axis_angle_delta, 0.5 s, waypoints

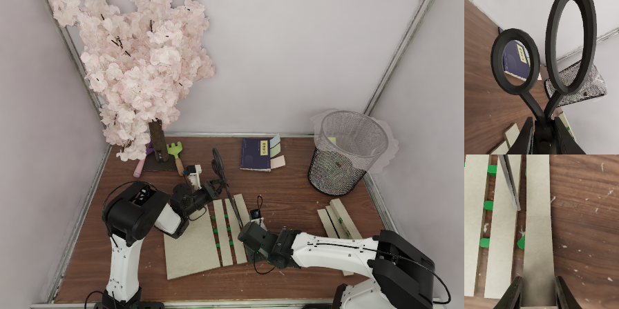R 199 -74 48, 48 13 -87, 26 -96 0, 32. L 410 45 103, 69 -72 -7, -30 -38 88, 22. Camera -148 24 888, 66 -1 -75, 0 -100 2

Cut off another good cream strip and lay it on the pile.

right position: 0.0 0.0 0.0; rotation: 0.57 0.73 0.36 0.1; gripper: 0.0
left position: -1.9 -2.7 -0.2; rotation: 0.58 -0.58 -0.57 8.8; gripper: 0.0
